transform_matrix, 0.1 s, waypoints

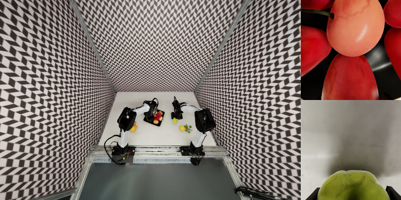R 303 -207 30, -2 0 -100, -4 -100 0, 65. L 301 80 40, 1 -1 -100, -81 -58 0, 60. Camera -118 59 882, 63 1 -78, 0 -100 -1
right matrix: 0.999 -0.037 -0.018 0.303 -0.037 -0.999 -0.001 -0.207 -0.018 0.001 -1.000 0.030; gripper: 0.065
left matrix: 0.582 -0.813 0.007 0.301 -0.813 -0.582 -0.012 0.080 0.013 0.001 -1.000 0.040; gripper: 0.060

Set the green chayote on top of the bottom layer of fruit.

right matrix: 0.999 -0.037 -0.013 0.304 -0.037 -0.999 -0.006 -0.207 -0.013 0.006 -1.000 0.030; gripper: 0.059
left matrix: 0.583 -0.812 -0.009 0.299 -0.812 -0.583 0.002 0.082 -0.007 0.006 -1.000 0.038
